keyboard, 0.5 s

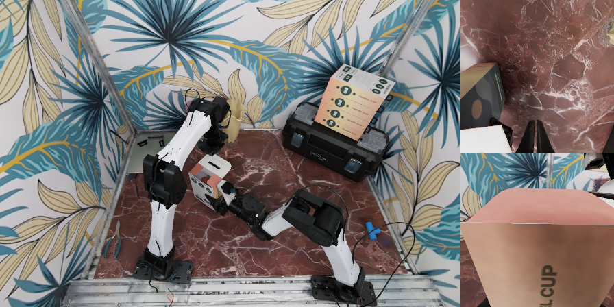R -71 770 415, -80 3 59, 59 1 80, 56. L -60 694 538, 6 99 9, 62 -11 78, 2. Camera 883, 0 79 61, 100 0 0

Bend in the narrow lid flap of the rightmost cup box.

R> r1 s1 x1 L> a10 r6 s13 i2 l2 x1
